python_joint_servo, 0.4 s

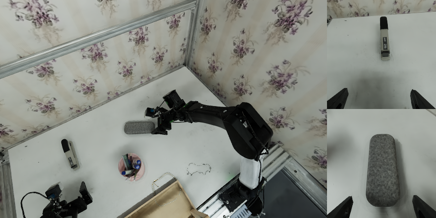R joints 10 119 74 -12 -36 -40, 459 -136 54, 36 64 -67, 86 -50 -1, 90. L joints 0 86 25 29 3 5, 378 294 75, 85 -5 -52, -9 -99 -5, 96. Camera 151 1 757, 44 -28 -86, -54 -84 0
right.servo_j([0.177, 2.071, 1.289, -0.210, -0.622, -0.691])
right.gripper.move(0.090)
left.servo_j([-0.002, 1.497, 0.439, 0.501, 0.050, 0.085])
left.gripper.move(0.096)

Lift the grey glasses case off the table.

right.servo_j([0.219, 2.156, 1.331, -0.143, -0.592, -0.638])
right.gripper.move(0.089)
